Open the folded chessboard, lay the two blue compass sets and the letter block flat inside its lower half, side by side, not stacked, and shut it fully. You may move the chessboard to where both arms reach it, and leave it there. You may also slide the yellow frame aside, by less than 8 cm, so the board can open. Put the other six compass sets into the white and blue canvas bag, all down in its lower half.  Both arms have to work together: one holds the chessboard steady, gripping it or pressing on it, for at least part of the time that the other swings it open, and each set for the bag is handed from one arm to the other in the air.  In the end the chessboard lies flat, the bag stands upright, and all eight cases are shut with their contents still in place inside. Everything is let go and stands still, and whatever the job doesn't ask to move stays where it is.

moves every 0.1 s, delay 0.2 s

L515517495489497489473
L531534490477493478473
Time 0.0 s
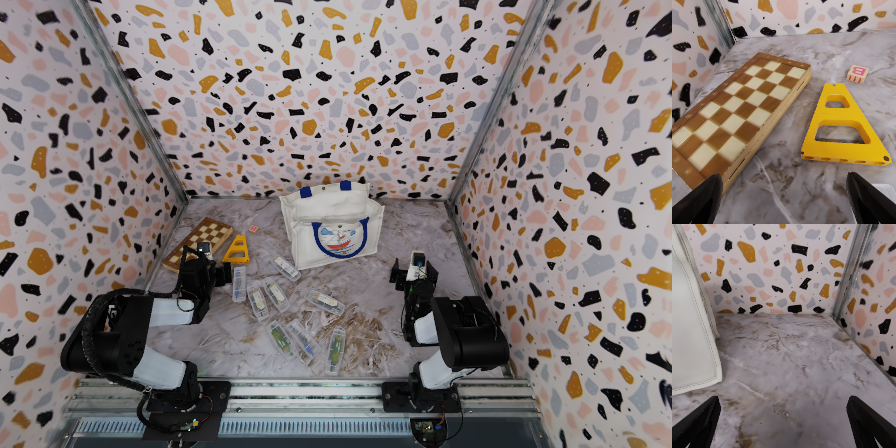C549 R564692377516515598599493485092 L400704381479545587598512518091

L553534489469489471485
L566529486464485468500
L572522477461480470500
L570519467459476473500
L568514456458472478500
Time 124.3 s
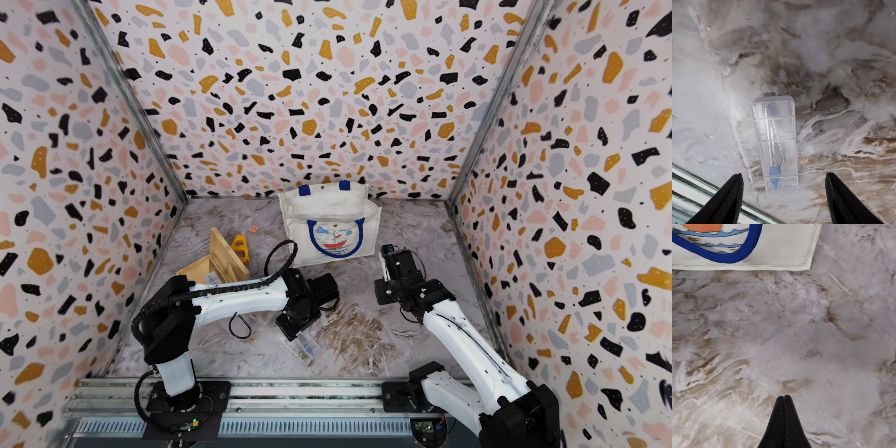C549 R538685351489582556598499520000 L477706328495600508574499567060

L498500499
hold
hold
hold
hold
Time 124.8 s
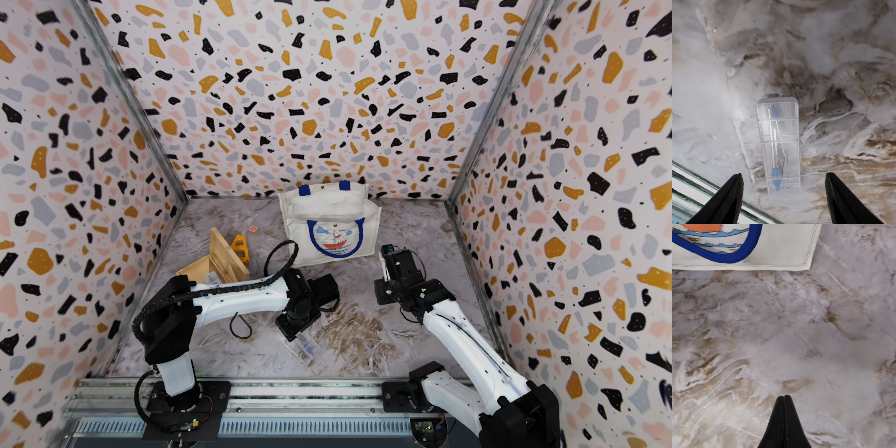C549 R538685351489582556598499520000 L477706328493600507574500568060

L503508501501499498500
L506515501502497496500
L505527501502497496500
L503536499501497498500
L502536499
L502532500500499499500
L502524500
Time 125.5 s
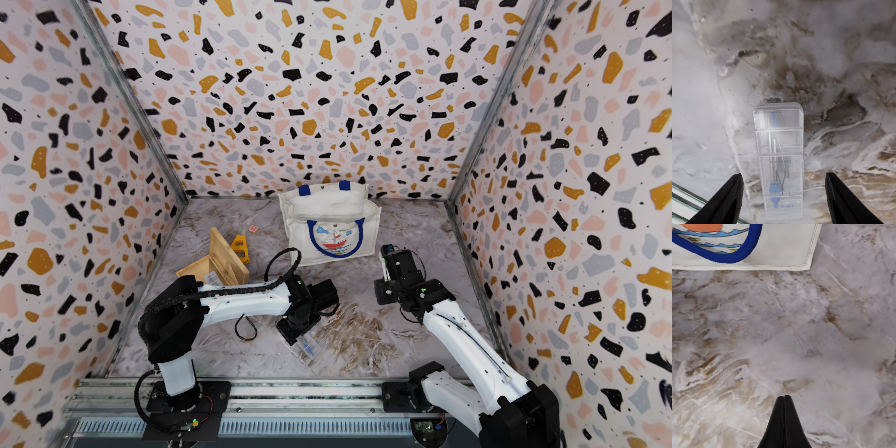C549 R538685351489582556598499520000 L476715327493599507572500570060

L501519500
L499515499500500499500
L498513499
L499510499500499500473
L498508499500500500474
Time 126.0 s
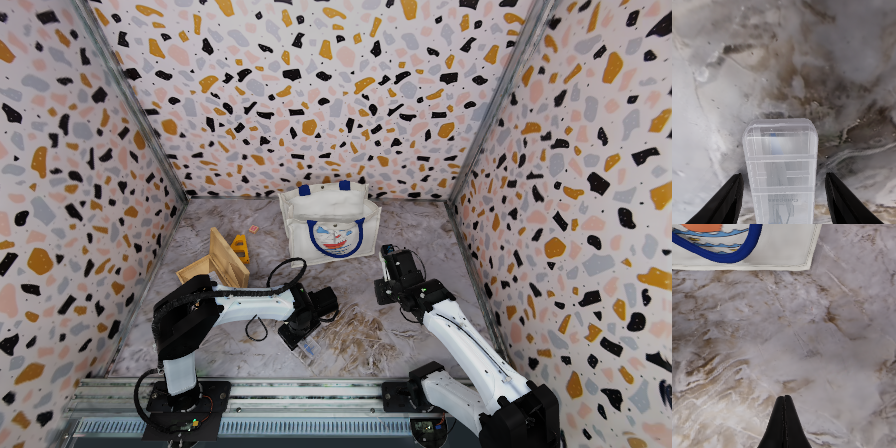C549 R538685351489582556598499520000 L476721327493600507572500570060

L498508499500500500485
L498507499500500500494
L496507498499500501494
L495507497499500502494
L489497494498500504504
L484488491496500506500
L473460497495504508500
L467432504495508508500
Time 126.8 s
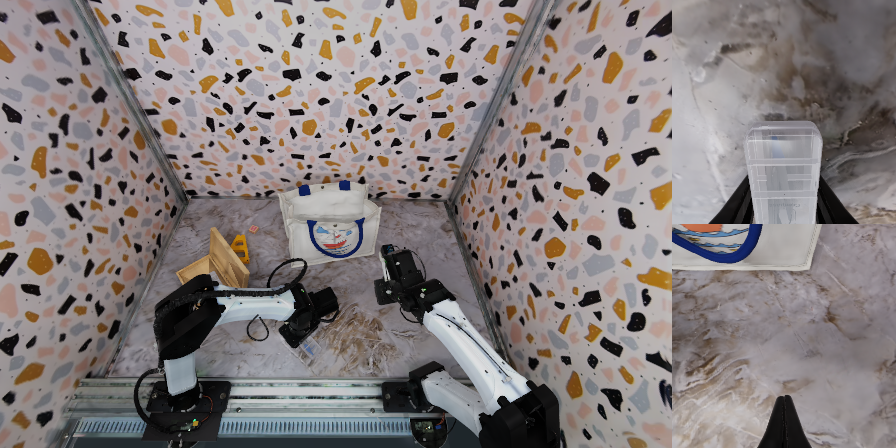C549 R538685351489582556598499520000 L475721327491599506571502570040

L459418522497510503500
L447417534498512501500
L432432539499512502500
L426444538499513504500
L424453538501513503500
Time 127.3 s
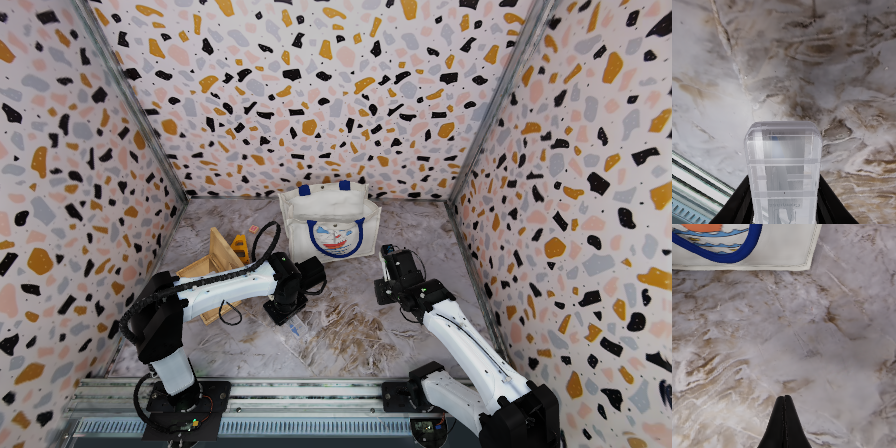C549 R538685351489582556598499520000 L462695338490599505574504567040

L424457541504513502500
L421469541504512501500
L418479540503511502500
L418499539502511501500
L420512540502511500500
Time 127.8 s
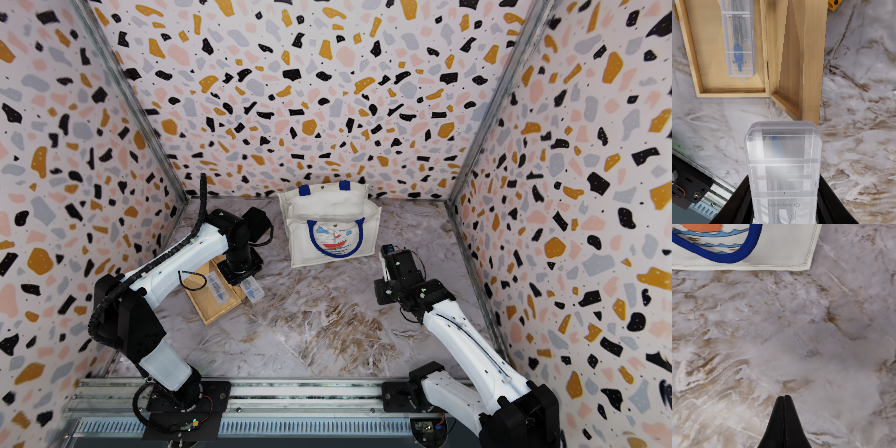C549 R538685351489582556598499520000 L430683357487599506575505566040

L423529542504511499500
L425543544504510497500
L431551539506510496500
L436553537508509495500
L452547527509507495500
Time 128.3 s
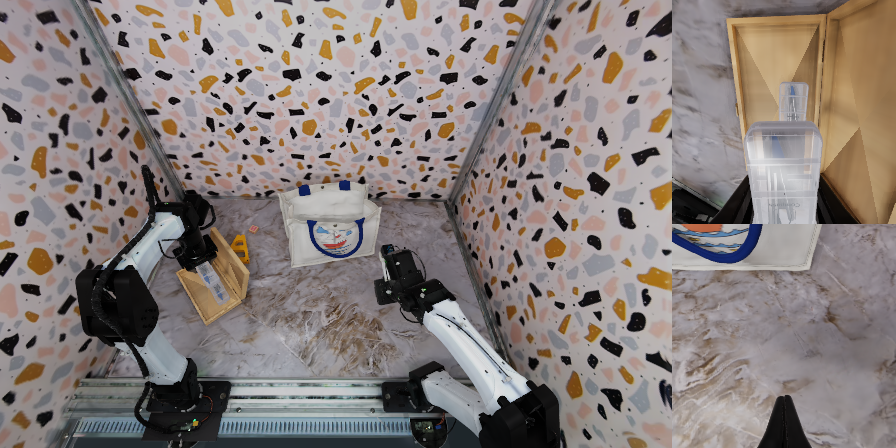C549 R538685351489582556598499520000 L395693369488599504575507566040

L464540522509504496500
L483530515507504497500
L494524510506503498500
L501517507504504498500
L502512504503503498500
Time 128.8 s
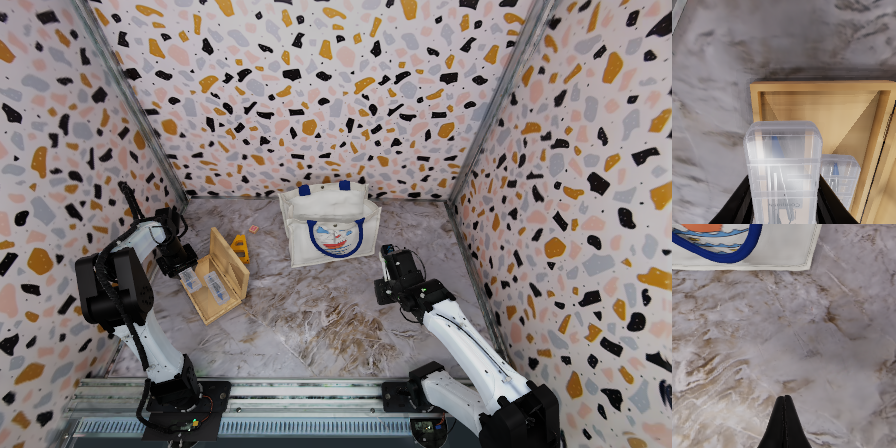C549 R538685351489582556598499520000 L381709372492600505576503565040

L502507505503502498500
L502505504503502499500
L501504504503502499500
L501504504503502499500
L501504504503502499500
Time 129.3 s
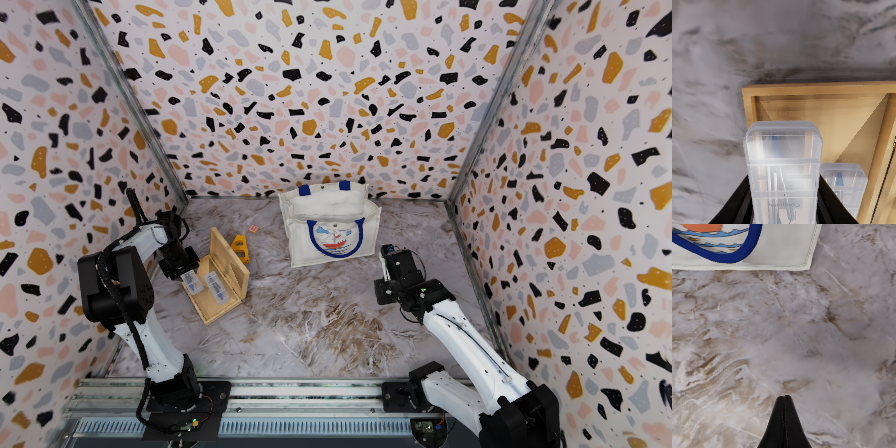C549 R538685351489582556598499520000 L381711372492600505576503564040

L502504504503502499500
L502503503503501499500
L501501503
L500499503
L500498502
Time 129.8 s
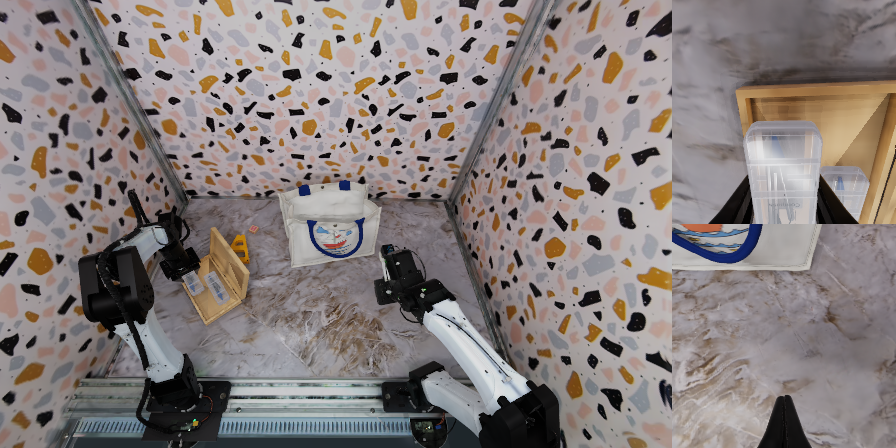C549 R538685351489582556598499520000 L382713372493600506577501563040

L499498501
L499498500
L499498499
L499498499
L499498499
L499498499
L500498499
L500498499
L500498500
L500498500
L500498500
L500498500
L500498500
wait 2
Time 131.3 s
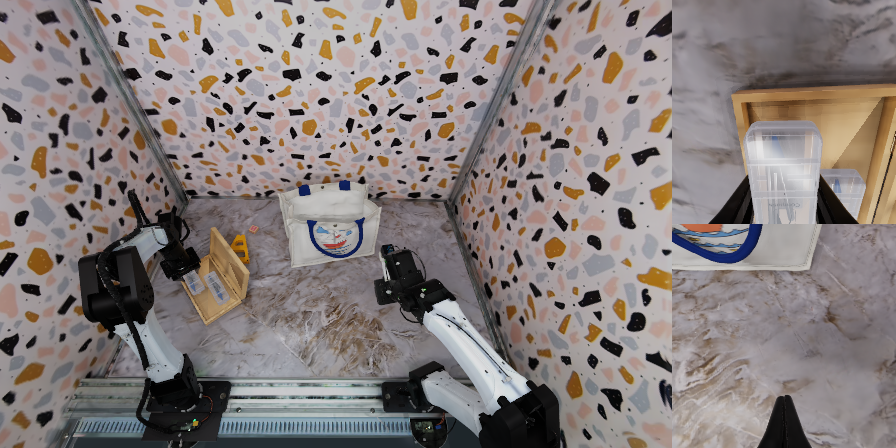C549 R538685351489582556598499520000 L381713373494599508577500563040

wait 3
L500505502501499500500
L500511503502497500500
L501517502
L501520502
L501519502
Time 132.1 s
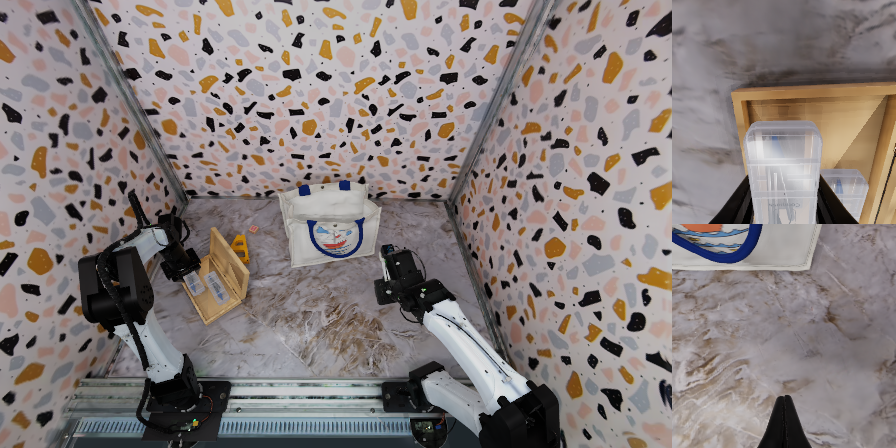C549 R538685351489582556598499520000 L382715372494599508577500564040

L501518502500499500500
L501515502
L501513502498499499500
L501513500
L501512499497499499500
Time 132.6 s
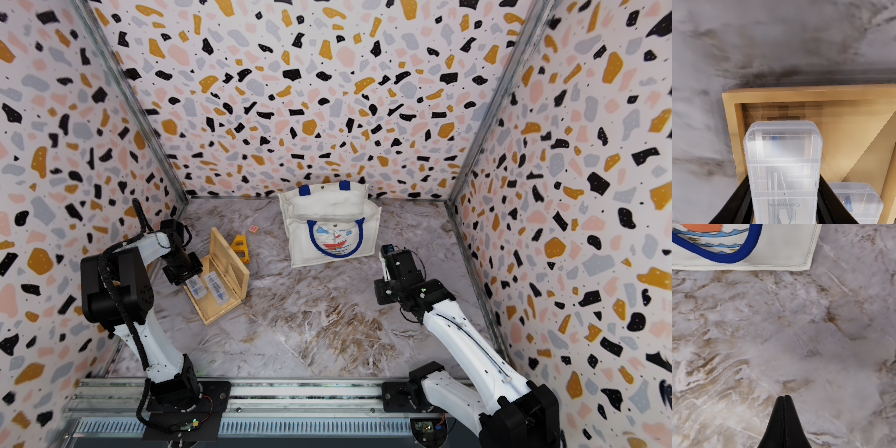C549 R538685351489582556598499520000 L382718372493599510576499565040

L501512499497499499514
L502512499497499499510
L502510497496499499506
L502508495495500499500
L502496493495500499500
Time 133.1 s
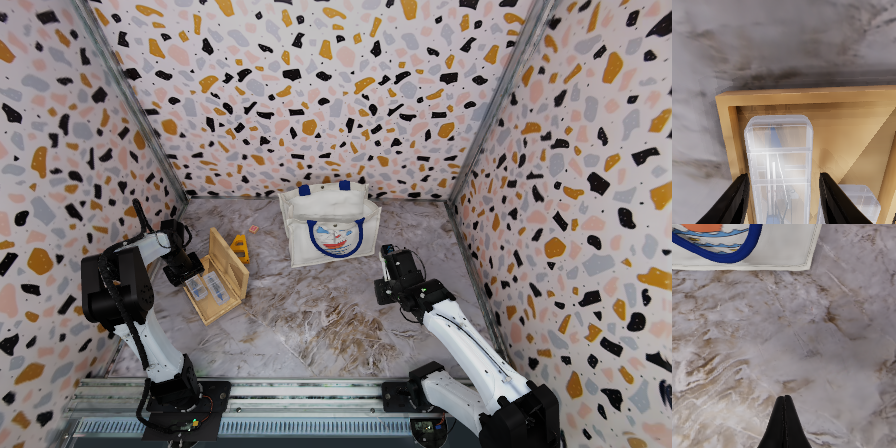C549 R538685351489582556598499520000 L382719372494599509576499565050

L502486492495500499500
L503471491495500499500
L504458491495500499500
L506438509502507499500
L508423526509515499500
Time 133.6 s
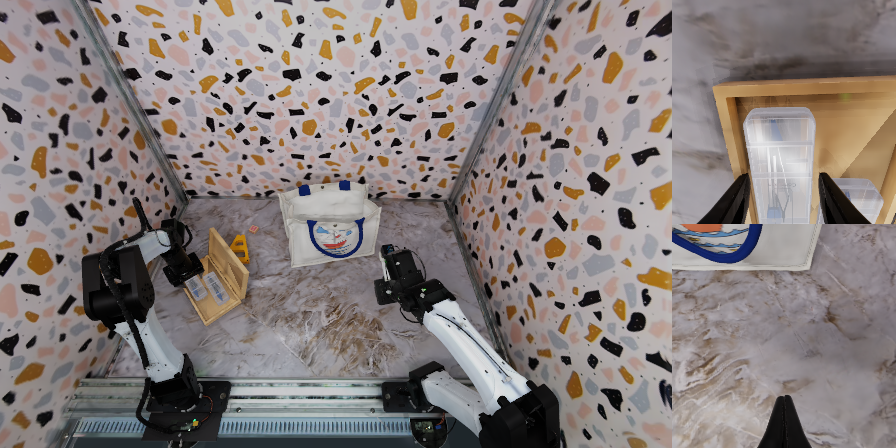C549 R538685351489582556598499520000 L383716371495600504576501565050

L513418549518524500500
L519423560521531501500
L528437566521538503500
L533451570519542505500
L541483572513546507500
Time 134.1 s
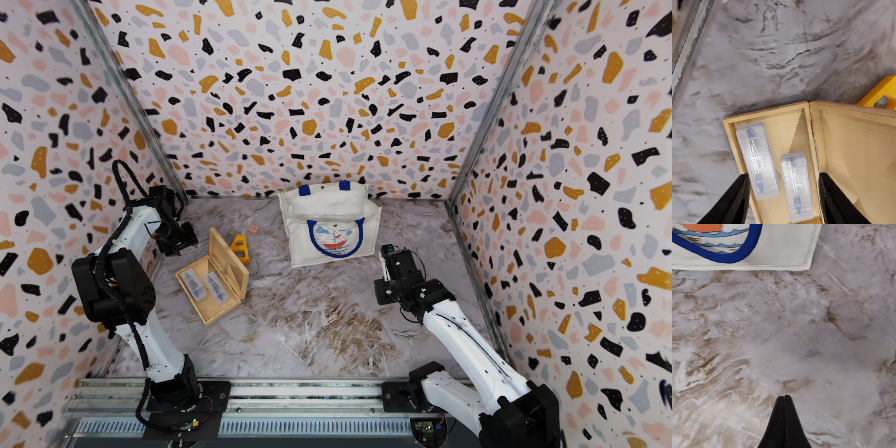C549 R538685351489582556598499520000 L385685390496596528589491545050

L547506572509548509500
L553528565505545509500
L556538560504541508500
L555542550504534506500
L551541544504529503500
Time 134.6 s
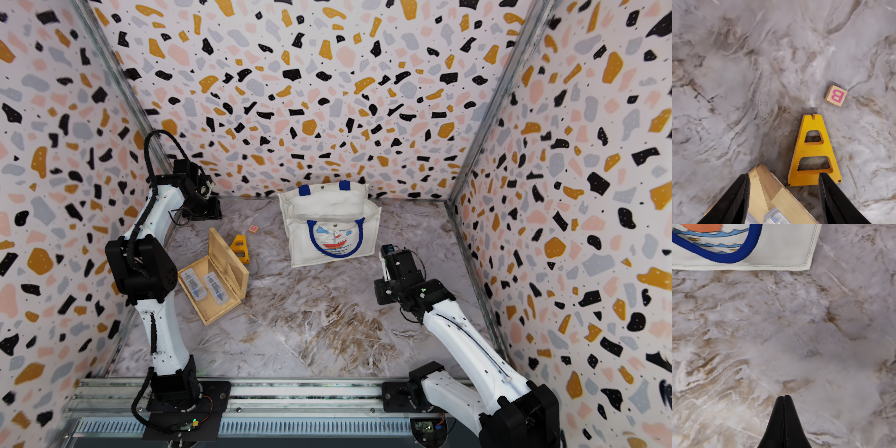C549 R538685351489582556598499520000 L403688417506592538600497492050

L543535535504523502500
L536528531504518501500
L526519522504513500500
L519512517504509500500
L511505511503506499500
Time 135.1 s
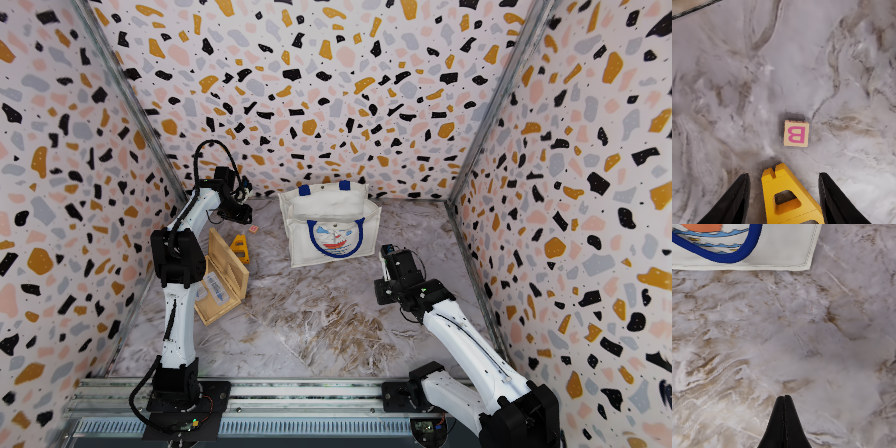C549 R538685351489582556598499520000 L420704428513593534594500465050

L507500510504504499500
L506498509504504499500
L506499507503503499500
L506500506503503499500
L505500506503503499500
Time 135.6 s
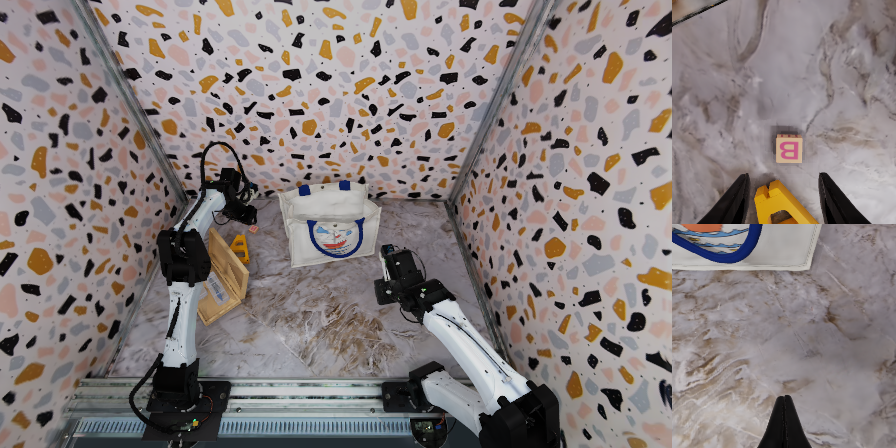C549 R538685351489582556598499520000 L421706429513593535593501463050

L504500506502503499500
L503501503
L502502502
L501502500
hold
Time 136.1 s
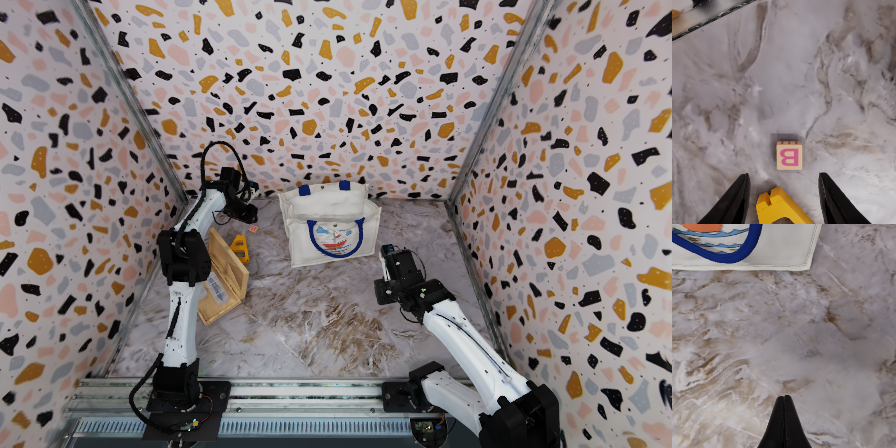C549 R538685351489582556598499520000 L422705431515592537592501461050

hold
hold
hold
hold
hold
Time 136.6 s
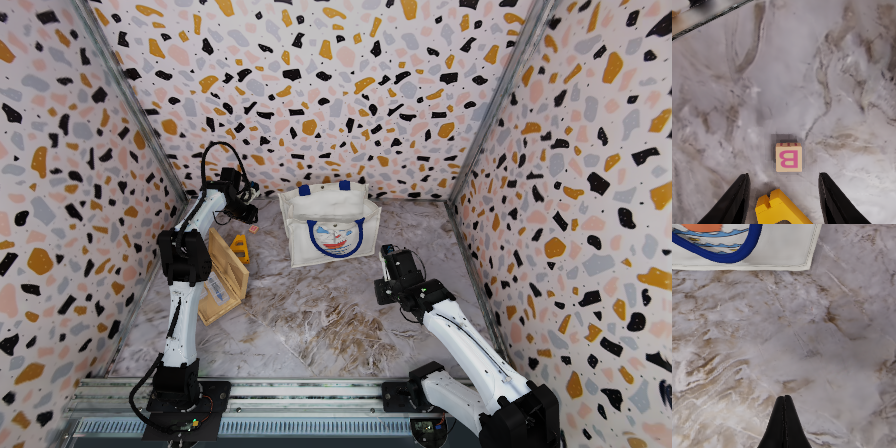C549 R538685351489582556598499520000 L422706431515592537592501461050

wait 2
L501508502502500500500
L502516506504500499500
L503527504504500499500
L503527503504500499500
L502520504505500500500
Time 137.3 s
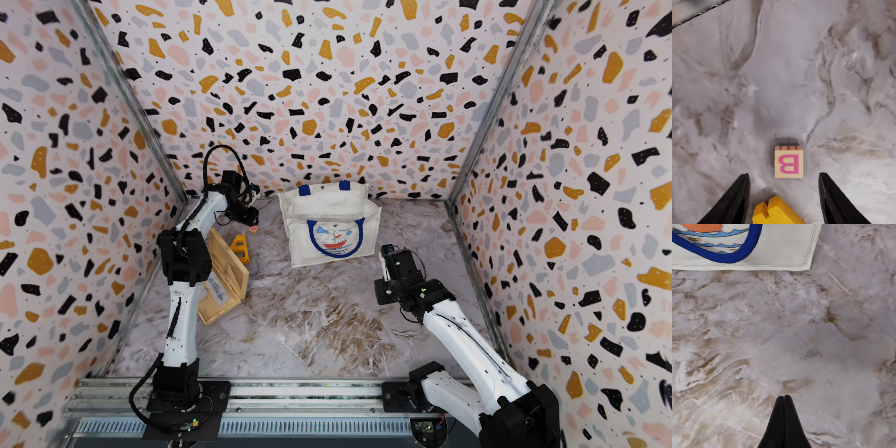C549 R538685351489582556598499520000 L422713431515593535592500461050

L502512506505500500500
L502507506505499500500
L501506504504499500500
L501508500
L501511496500500500500
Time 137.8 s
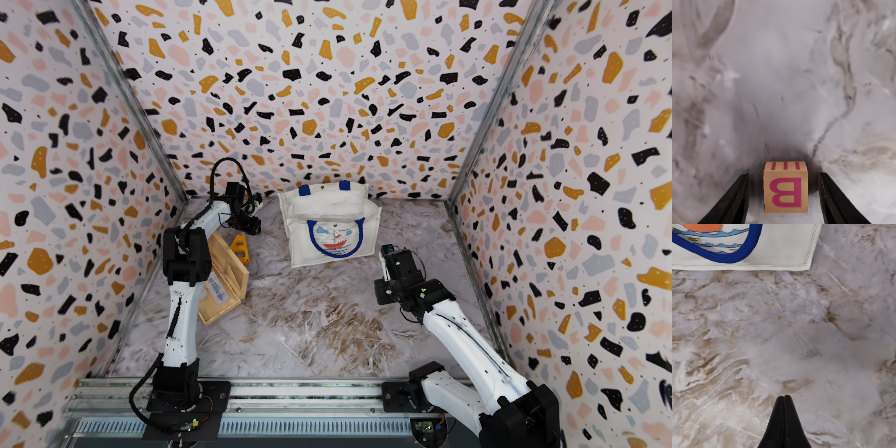C549 R538685351489582556598499520000 L423721431516592537592500460050

L500512494
L500511494
L499511493497499501470
L499511492497499501470
L498511493497499502484
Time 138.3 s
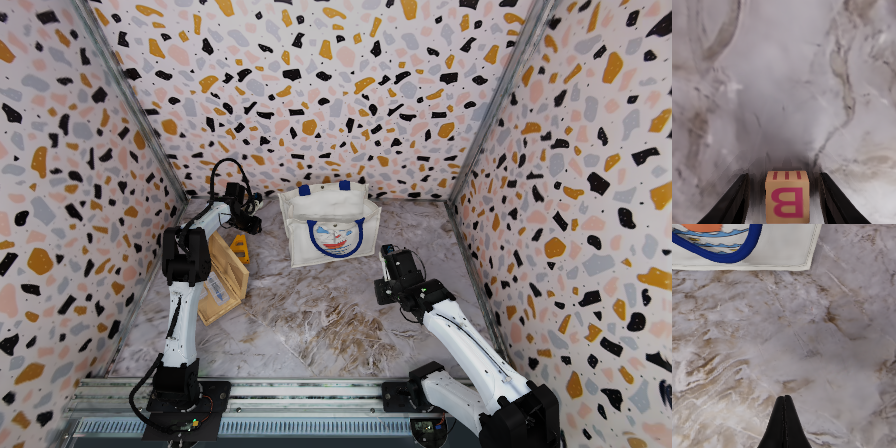C549 R538685351489582556598499520000 L423721432517591539592500460037

L497511493497499502494
L497512491496499502494
L497512489495499502494
L497502485493498502504
L496492481491498502500
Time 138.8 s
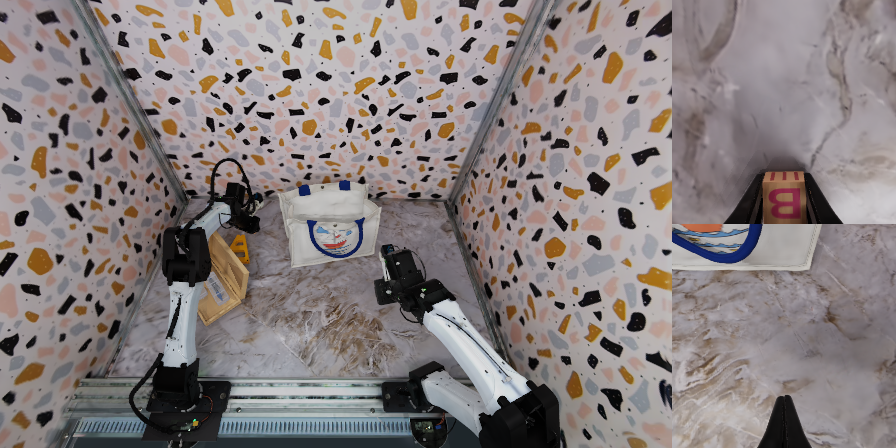C549 R538685351489582556598499520000 L424721432517591539592500460027

L490462479492492502500
L484432479495486502500
L470408478502475502500
L460386480510467502500
L448382472516458502500
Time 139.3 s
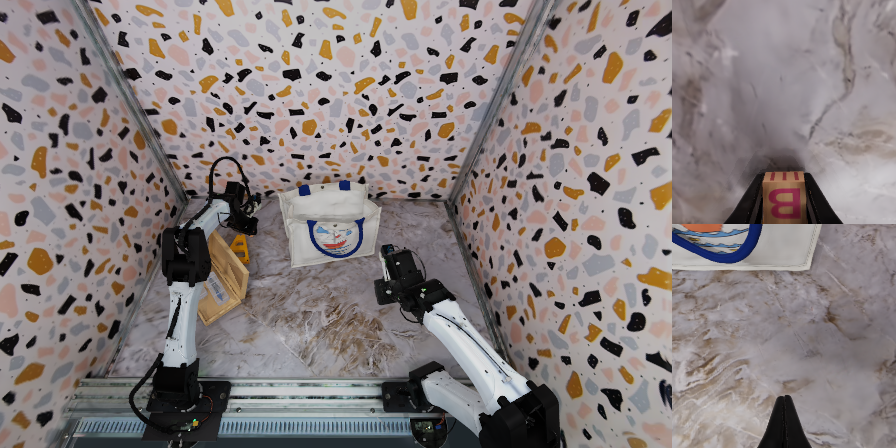C549 R538685351489582556598499520000 L421716425511595530595499468027

L436394463516452501500
L429427449514447500500
L428452445513444500500
L439490443509448498500
L450512450509452497500
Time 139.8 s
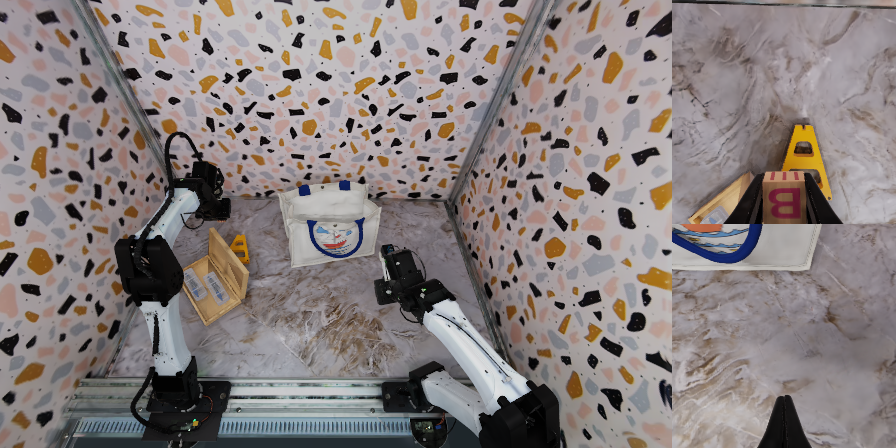C549 R538685351489582556598499520000 L400684409489590542598502521027

L467535459507462496500
L479546468506470496490
L489539482507480498490
L493528493508487499504
L493511504510492501500
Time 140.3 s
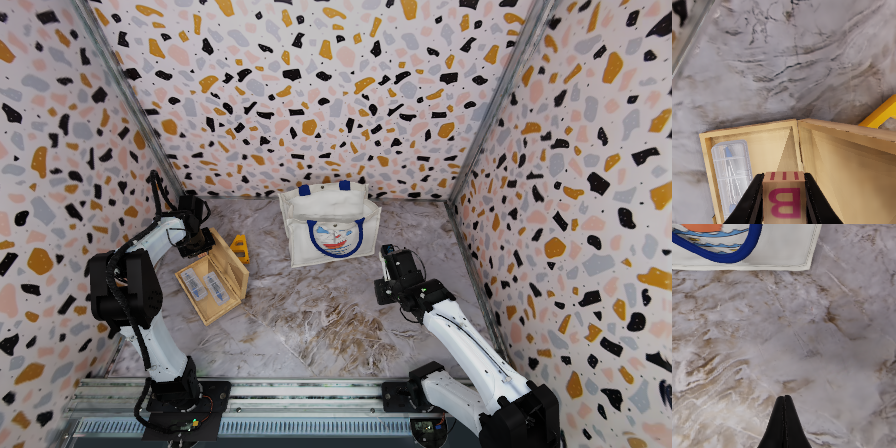C549 R538685351489582556598499520000 L389707386477594526580503560027

L493505507509494502500
L493500506507496502490
L493498504505496502490
L493495504504497502504
L493494503503497502500
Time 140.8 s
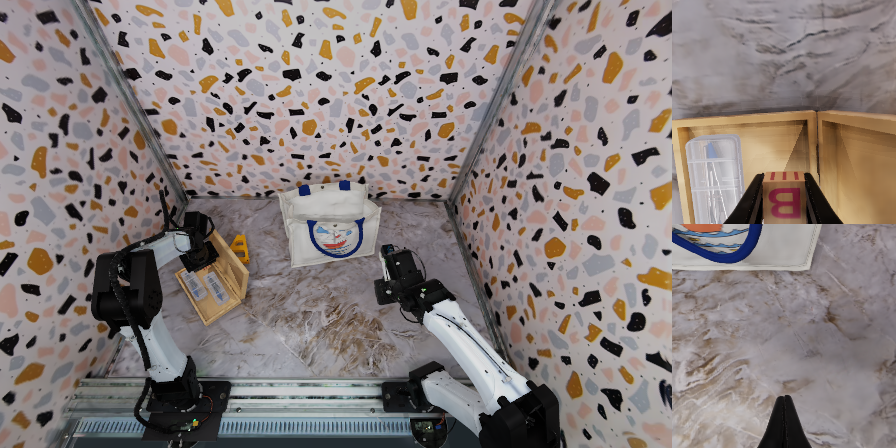C549 R538685351489582556598499520000 L390714385477593528578500563027

L493494503503497502500
L493494502502497502490
L493494502502497502490
L493494502502497502504
L494495502502497502500
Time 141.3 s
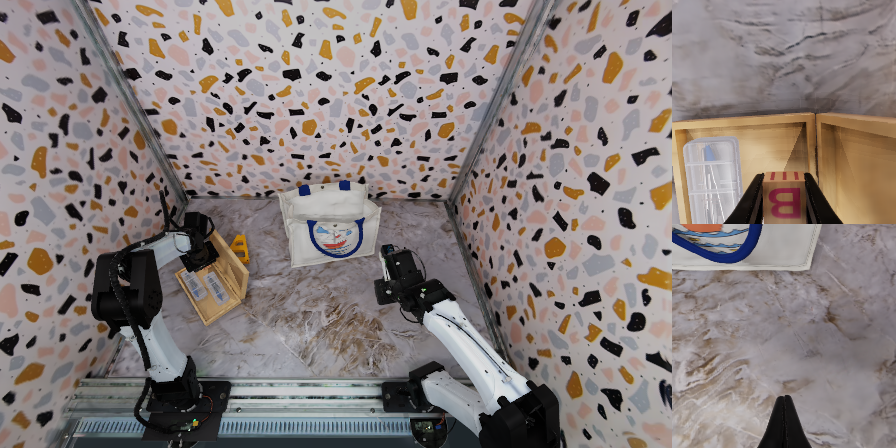C549 R538685351489582556598499520000 L389713385477593529578500563027

L495495502502498501500
L497495503502499501490
L499495502
L500496502502500500504
L501496502
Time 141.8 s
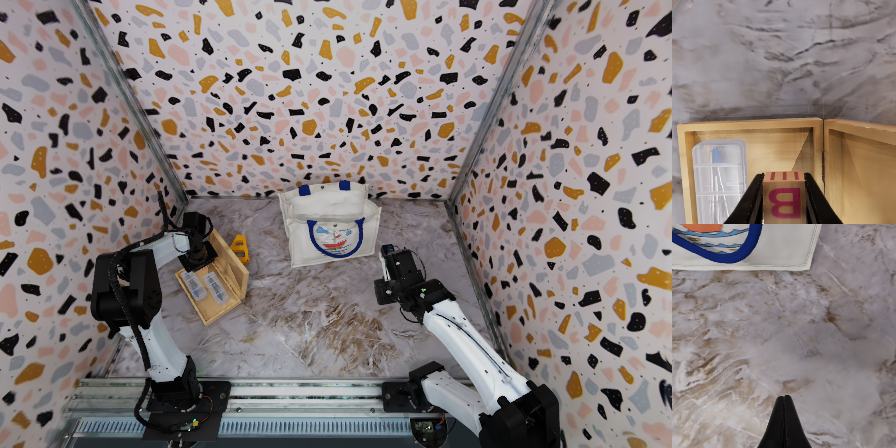C549 R538685351489582556598499520000 L388713385475592528576501565027

L501496502
L501496501501500500490
L501497501
L501497501501500500504
L501497501
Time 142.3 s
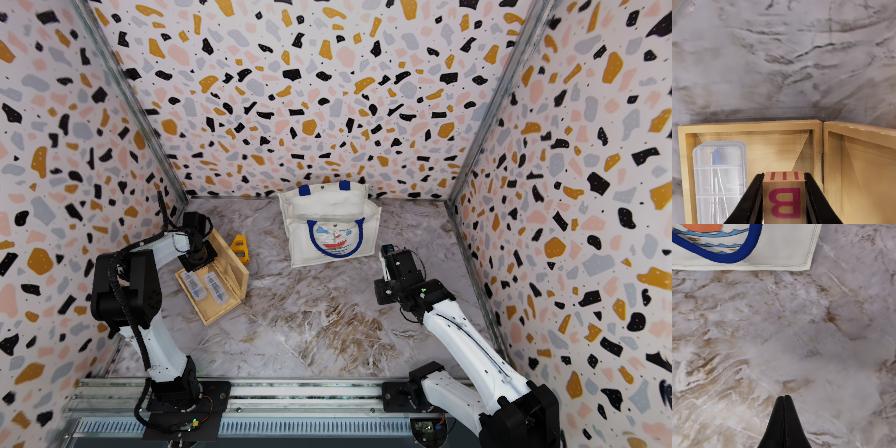C549 R538685351489582556598499520000 L388713385475592529576500565027

L501497501
L501497501
L501498501500501500490
hold
L500500500500500500504
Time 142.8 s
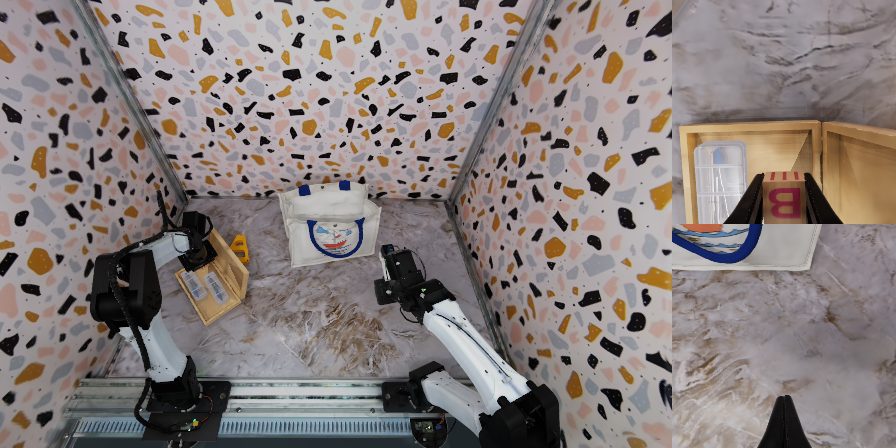C549 R538685351489582556598499520000 L388712386475592530576500565027

hold
R479500507500489502500 L499504501501500500500
R459500514500479504500 L498509503502499500490
R435502522501468506500 L498516501
R417503526502460508500 L498523497500499500504
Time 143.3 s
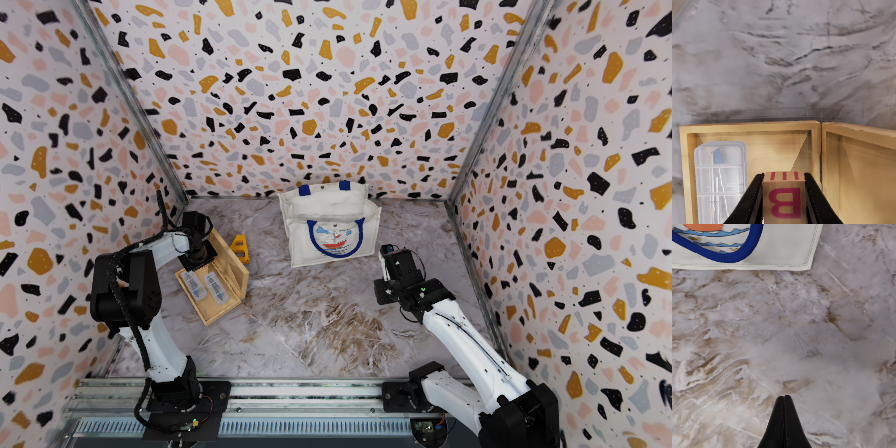C549 R535686352486583554597500525000 L388712386474592531576499565027

R409503527505458509500 L498527493
R408502526507459510500 L498527493497499500500
R408501524510460511500 L498525494496499500490
R408501522512461511500 L498524493495499500490
R408502520514462512500 L499523492495499499504
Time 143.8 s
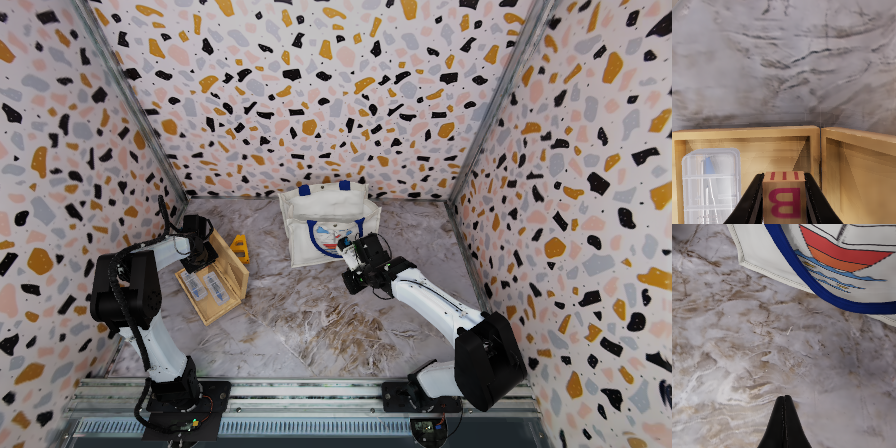C549 R505691362458581540575506566000 L388715387474590534576497565027

R407503518515463513500 L499521491495499499500
R408504515516464515500 L499520491495499499514
R408504513517465517500 L499519490494499499511
R411507509515468518500 L499518489494499499508
R413509506513470519500 L499517487493499499500
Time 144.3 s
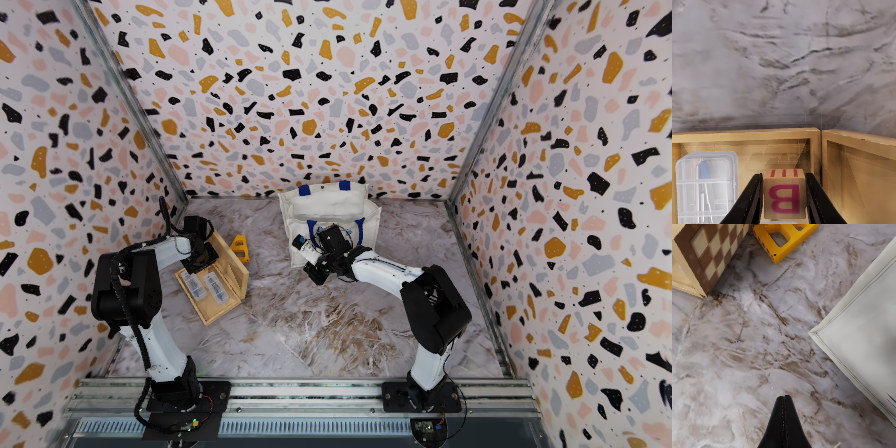C549 R472696371434570527540503592000 L388716387474590534576497565039

R427511503507476517500 L499510485492499499500
R440513501503481513500 L500502482490499499500
R457508495501488509500 L500487481490499499500
R467503490500492505500 L499472484492499499500
R476501486500494503500 L501460475494503493462
